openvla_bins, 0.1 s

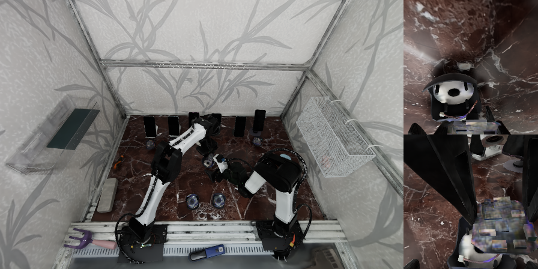R 57 176 915, -71 -29 64, 68 -52 51, 92. L 43 116 918, 20 66 73, 75 -58 32, 43. Camera 854, 3 -63 -78

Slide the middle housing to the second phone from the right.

128 130 132 127 129 128 226 128 128 128 128 127 128 101
